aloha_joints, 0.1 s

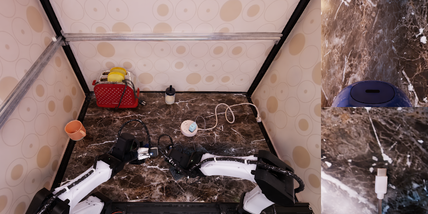R joints 63 93 52 -30 11 29, 183 -20 43, 31 19 -93, 53 -85 1, 23. L joints -28 62 27 -8 10 62, 258 136 101, 55 -50 -67, -81 -10 -58, 55. Camera -124 62 885, 64 0 -77, 0 -100 1
[-0.484, 1.091, 0.480, -0.139, 0.183, 1.087, 0.59, 1.103, 1.630, 0.914, -0.527, 0.198, 0.498, 0.25]

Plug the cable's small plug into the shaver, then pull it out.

[-0.447, 1.064, 0.468, -0.030, 0.276, 1.152, 0.15, 1.088, 1.665, 0.941, -0.547, 0.191, 0.530, 0.26]
